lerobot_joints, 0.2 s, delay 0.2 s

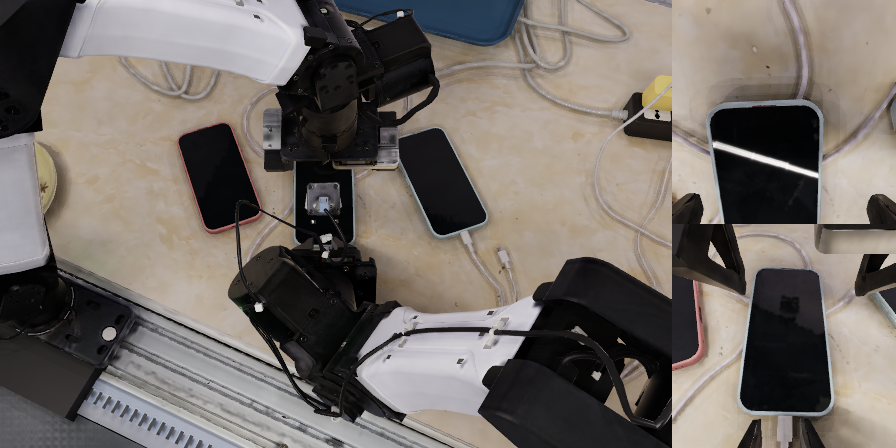R joints 79 102 39 13 39 39, 179 42 49, 73 37 -57, 44 -90 -3, 22. L joints -43 109 73 -50 -10 -67, 287 79 53, 20 7 -98, 40 -92 2, 93. Camera -88 -94 702, 41 18 -89, 40 -91 0
{"right_j1.pos": 79.4, "right_j2.pos": 101.7, "right_j3.pos": 39.1, "right_j4.pos": 12.6, "right_j5.pos": 39.3, "right_j6.pos": 38.6, "right_grip.pos": 23, "left_j1.pos": -42.5, "left_j2.pos": 109.0, "left_j3.pos": 73.4, "left_j4.pos": -50.2, "left_j5.pos": -10.2, "left_j6.pos": -66.7, "left_grip.pos": 99}

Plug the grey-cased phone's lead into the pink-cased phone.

{"right_j1.pos": 79.4, "right_j2.pos": 101.7, "right_j3.pos": 39.0, "right_j4.pos": 11.2, "right_j5.pos": 40.2, "right_j6.pos": 38.0, "right_grip.pos": 23, "left_j1.pos": -41.3, "left_j2.pos": 108.4, "left_j3.pos": 72.7, "left_j4.pos": -49.5, "left_j5.pos": -17.9, "left_j6.pos": -66.8, "left_grip.pos": 100}
